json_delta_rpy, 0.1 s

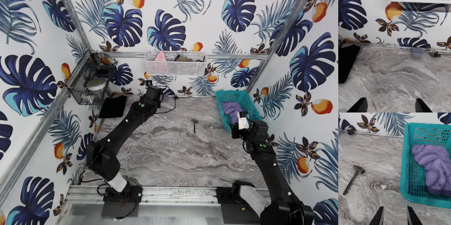R 330 -311 205, 86 12 -50, 15 -99 1, 27. L 447 173 289, 84 14 -53, 14 -99 -4, 55. Camera -125 63 881, 63 0 -78, 1 -100 1

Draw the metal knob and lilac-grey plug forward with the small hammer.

{"right": {"grip": 0.30}, "left": {"position": {"x": -2.5, "y": -11.3, "z": -7.3}, "rotation": {"roll": 0.2, "pitch": -0.2, "yaw": -0.6}}}
